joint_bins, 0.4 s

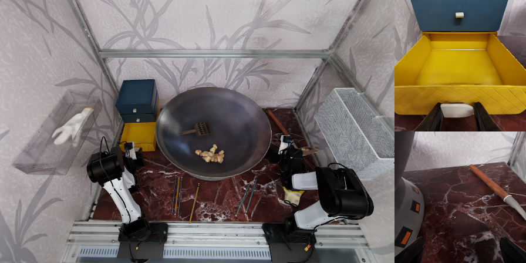R joints -3 90 19 48 -1 4, 381 -323 86, 92 -4 -39, -7 -100 -6, 88. L joints 25 119 22 80 20 6, 388 410 44, 96 4 -26, 5 -100 0, 36. Camera -117 70 881, 60 1 -80, 1 -100 -1

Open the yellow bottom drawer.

128 128 128 128 128 128 255 133 121 122 129 133 129 0
